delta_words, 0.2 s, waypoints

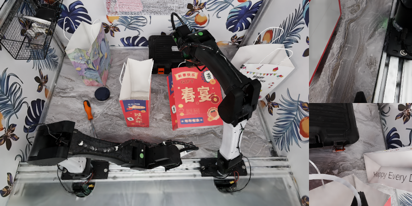R 219 605 568, 50 73 46, 86 -48 -18, 1. L 107 740 195, 67 66 34, 31 17 -94, 0. Camera 837, 0 87 50, 100 0 0

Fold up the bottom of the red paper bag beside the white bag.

R right 11 down 38 near 16 tipnear 9 cw 5 tipright 4 close 1 L right 11 up 11 away 2 ccw 2 tipright 2
